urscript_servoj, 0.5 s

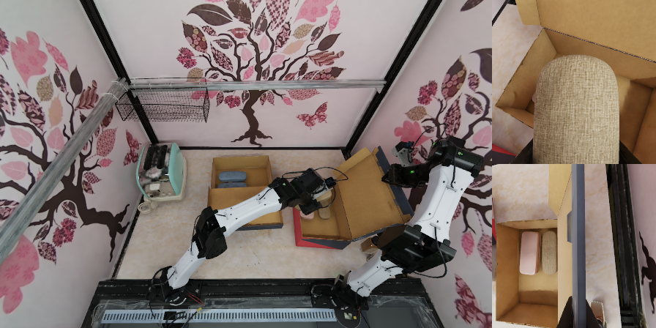R joints -35 104 126 -94 -22 -27, 332 -457 303, 46 15 -88, -3 -98 -18, 7. L joints -60 130 131 -48 -1 11, 301 -212 202, 36 -57 -73, -91 -39 -15, 55. Camera -102 31 887, 64 2 -77, 4 -100 0
servoj([-0.6051, 1.8137, 2.1984, -1.6327, -0.3879, -0.4689]) # right
rq_move(237) # right
servoj([-1.0530, 2.2677, 2.2792, -0.8311, -0.0259, 0.1869]) # left
rq_move(105) # left

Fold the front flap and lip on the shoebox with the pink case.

servoj([-0.6041, 1.8137, 2.1894, -1.6258, -0.3887, -0.4768]) # right
rq_move(249) # right
servoj([-1.0975, 2.3831, 2.3439, -0.7241, 0.1052, 0.3228]) # left
rq_move(122) # left
